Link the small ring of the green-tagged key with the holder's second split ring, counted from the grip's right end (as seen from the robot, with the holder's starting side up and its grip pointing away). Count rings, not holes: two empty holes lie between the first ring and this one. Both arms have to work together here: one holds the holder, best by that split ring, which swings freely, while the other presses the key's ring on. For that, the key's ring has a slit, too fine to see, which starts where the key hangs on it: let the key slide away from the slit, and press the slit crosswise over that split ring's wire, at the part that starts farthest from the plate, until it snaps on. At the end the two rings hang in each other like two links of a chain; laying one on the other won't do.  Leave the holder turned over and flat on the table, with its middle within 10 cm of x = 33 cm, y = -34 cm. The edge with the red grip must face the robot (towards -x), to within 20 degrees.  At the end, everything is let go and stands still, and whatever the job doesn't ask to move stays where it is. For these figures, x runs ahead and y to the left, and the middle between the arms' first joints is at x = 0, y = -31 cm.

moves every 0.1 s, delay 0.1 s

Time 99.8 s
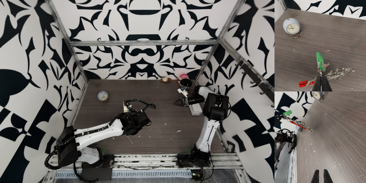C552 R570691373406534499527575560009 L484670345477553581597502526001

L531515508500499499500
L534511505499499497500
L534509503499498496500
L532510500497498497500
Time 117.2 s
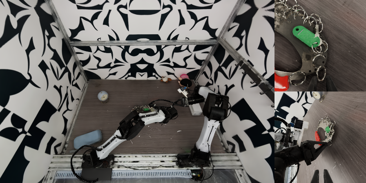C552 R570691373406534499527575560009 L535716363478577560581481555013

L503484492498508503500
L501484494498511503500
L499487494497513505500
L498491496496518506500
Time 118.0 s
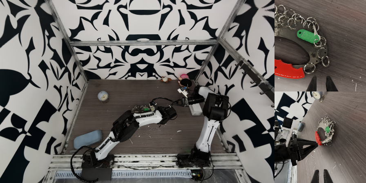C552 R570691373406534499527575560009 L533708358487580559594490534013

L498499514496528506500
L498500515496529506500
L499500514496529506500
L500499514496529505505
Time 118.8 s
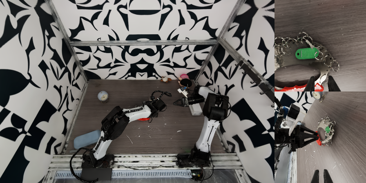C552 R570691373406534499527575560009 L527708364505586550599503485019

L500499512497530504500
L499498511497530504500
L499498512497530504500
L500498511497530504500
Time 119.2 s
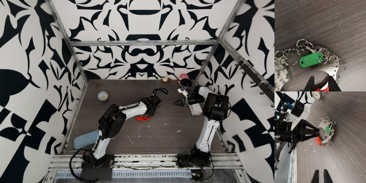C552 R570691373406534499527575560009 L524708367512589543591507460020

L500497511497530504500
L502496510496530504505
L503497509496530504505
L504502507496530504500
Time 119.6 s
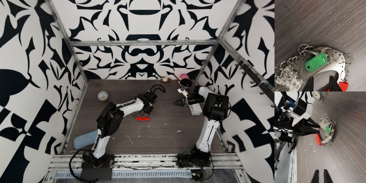C552 R570691373406534499527575560009 L521708369517592536580508440022

L502510504495530506500
L502516502494530507500
L502520502493530508500
L501521502492530508500
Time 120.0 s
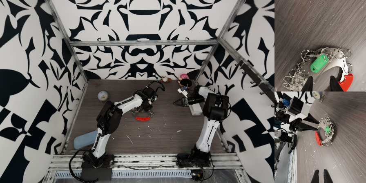C552 R570691373406534499527575560009 L521705371522594527559509420024

L500521502492530507500
L499520501492529507500
L498520499492529507500
L499520498493526506505
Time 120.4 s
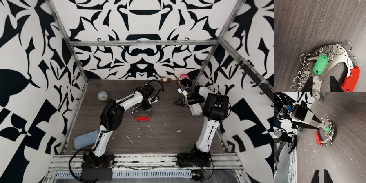C552 R570691373406534499527575560009 L520707372522596517535508407024

L499519498493522505505
L499519497493519505500
L499518499493517504500
L499518499493516504500
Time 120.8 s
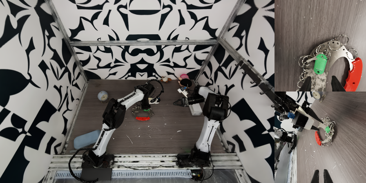C552 R570691373406534499527575560009 L520707372520598510515507401029

L498519499493515504500
L498519499493515504500
L498520498493515504500
L499519498494511503500
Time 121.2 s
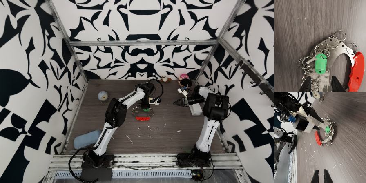C552 R570691373406534499527575560009 L519708372517598505502505400029

L499518497494507502500
L499517497495504501500
L500517499495503501500
L501517500495502500500
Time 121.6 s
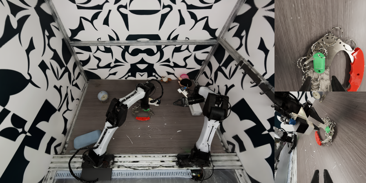C552 R570691373406534499527575560009 L519708372515599502495503400029

L501517500495501500500
L500515499496501500500
L500509498
L501502499
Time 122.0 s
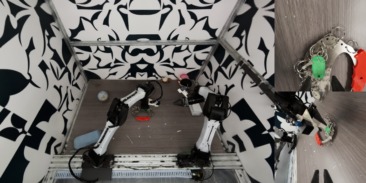C552 R570691373406534499527575560009 L519712372515599499494500400029

hold
hold
hold
hold
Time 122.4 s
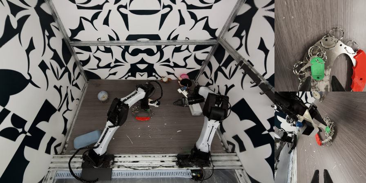C552 R570691373406534499527575560009 L519713372515599498494499400029

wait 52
L499501502499500501500
L498502504497500501500
L497504505495499501500
L494509503493499502500
L492511498492500503500
L493509494493501502500
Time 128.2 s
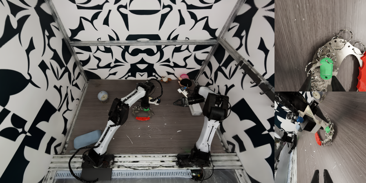C552 R570691373406534499527575560009 L519712376516599499495500400029

L496506492494501501500
L497504492495501501500
L498503493496501500500
L498503493496501500500
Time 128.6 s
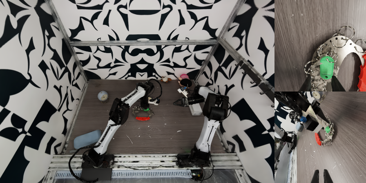C552 R570691373406534499527575560009 L518713375514599497495497400029

L499503495497501500500
L499503496
L499503497
L500503499
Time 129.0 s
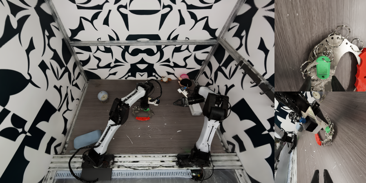C552 R570691373406534499527575560009 L518713374514599494494495400029

L500502500
L499502500
hold
hold
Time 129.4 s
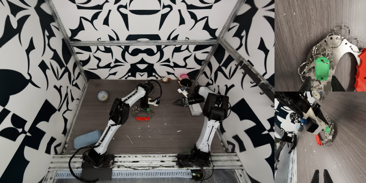C552 R570691373406534499527575560009 L518714374514599493494494400029

hold
L501502500
L501504500
L501507499
L501509498
L502509499
L504507501
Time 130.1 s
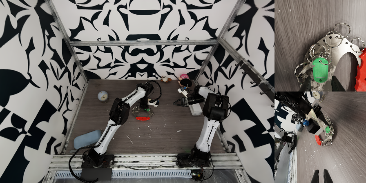C552 R570691373406534499527575560009 L517716373513599492494493400029

L504505501
L503504500
L503503499
L503502499
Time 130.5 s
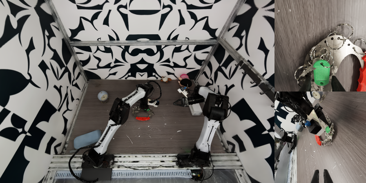C552 R570691373406534499527575560009 L518717373513599493494493400029

L503501500
L503501499
L502501499
hold
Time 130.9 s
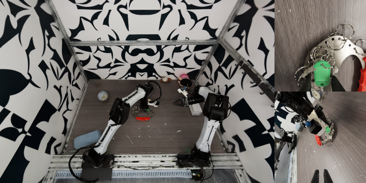C552 R570691373406534499527575560009 L518717373514599493494494400029

hold
L501498501
L500498501
L500498501
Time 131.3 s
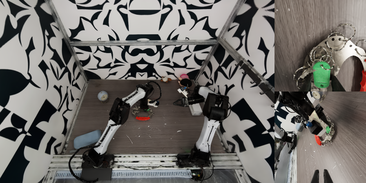C552 R570691373406534499527575560009 L518718373514599493494494400029

L500498501
L500498501
L501498501
L501498500
L500498501
L500498501
L500498501
L500498501
L500498501
hold
L501498500
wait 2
L500498500500500500496
hold
L500498500500500500489
L500499500500500500491
L500499500500500500495
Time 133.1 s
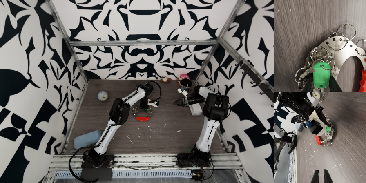C552 R570691373406534499527575560009 L518718374514599493494494400021

hold
hold
L500499500500500500506
L500500500500500500490
hold
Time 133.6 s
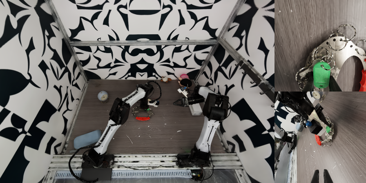C552 R570691373406534499527575560009 L518717374514599493494494400021

hold
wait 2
R493500499497502501500
R485499497495504501500
R479499497493506502500 L500495500
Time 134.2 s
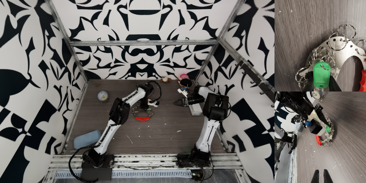C552 R569692372406534499527577558009 L518717374514599493494494400021

R476493500494507502500 L500490500
R477488505496508502500 L499487499500497499490
R477488506496509502500 L498487497500495499490
R477490506495510502500 L495487494501489498490
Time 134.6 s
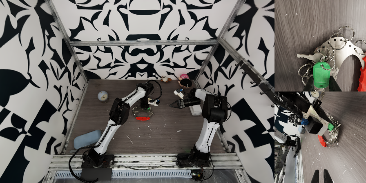C552 R562693369406534499529583548009 L518715374515599494495495400021

R477490507495510503500 L494484492503484496490
R480489509496509503500 L495481494505478493490
R483489511498508503500 L499480499508475491490
R485489511498507503500 L501482502509473490490
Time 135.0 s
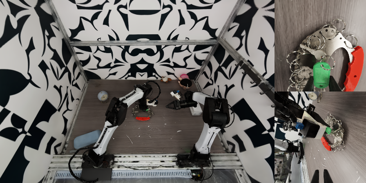C552 R555693368406534503533587538009 L515713369515599495511494401021

R485489509499507504500 L501485503509472490490
R484488509499506504500 L501487503509472491490
R483487508500506504500 L501486503510472491490
R481485509500506504500 L502485503510472491490
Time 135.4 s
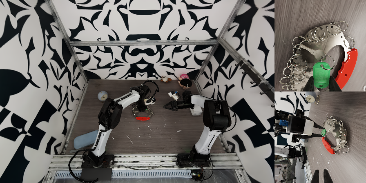C552 R551694367406534505534589529009 L513709367521598504533497406021

R479485508499507504500 L502485503510472491490
R477484508498508503500 L501484504510471491490
R477484509498508503500 L500485504510471491490
R478485511499509502500 L499485503510471491490
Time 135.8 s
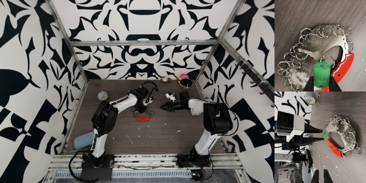C552 R544693365406533506533592519009 L512706365524596515556499417021

R479486513500509501500 L498485504511471491490
R479487514500510501500 L498485504511471491490
R479486514501510501500 L497485504511470491490
R475486514501511502500 L497484504511470491490
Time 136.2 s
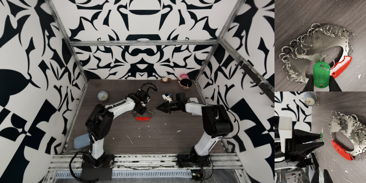C552 R536693363406533508533594506009 L510703363523593528578500438021

R473485514501511502500 L497485504510472492490
R478484515503510502500 L498487506509478493490
R481483518505509502500 L499491508508485495490
R485484519507508502500 L499494508506491497490
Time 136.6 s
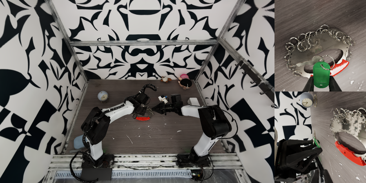C552 R528694362406534510534594496009 L509700361520590538591498458021

R485486517507507502500 L499496507506495498490
R487488515508506502500 L500496506505497499490
R490490515508505502500 L501496506505498499490
R491492516508505501500 L501496505505499499490
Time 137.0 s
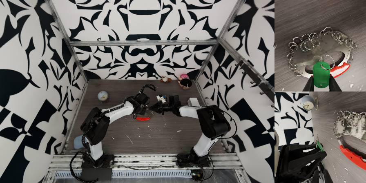C552 R524693364407534513533594493009 L508700362519589541593497463021

R491494515508504501500 L501496504504500499490
R490495515508503501500 L501498502
R489493516509503502500 L501499502
R492490517510503502500
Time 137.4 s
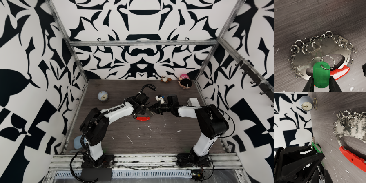C552 R521695363407535513534594491009 L509698363519587545593498464021

R494487517511503502500
R496484517511503502500
R496484517511503502500
R496484517511503503500
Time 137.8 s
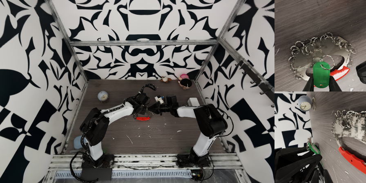C552 R521696363407535513534593491009 L509698364520587545593498464021

R496484517511503503500
R496485515510502503500
R497489511508502502500
R498493506505501501500
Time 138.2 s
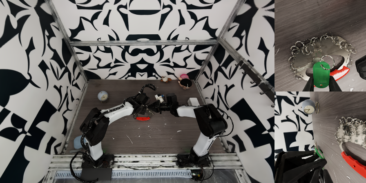C552 R520693367407533517533594496009 L509698364520587545593498464021

R499497503
hold
hold
hold
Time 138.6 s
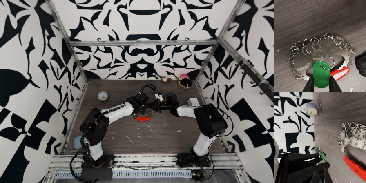C552 R520692368407532519532595499009 L509698364520587545593498463021

hold
hold
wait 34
R498502488504497502500
R497504476508495505500
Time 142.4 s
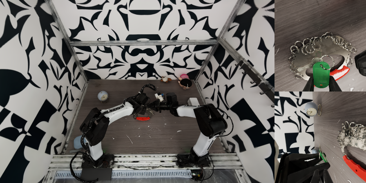C552 R520692368407532519532595499009 L509698364520587545593498463021

R495506465511492507500
R494504460513491508500
R490497467516491509500
R488494472517492509500
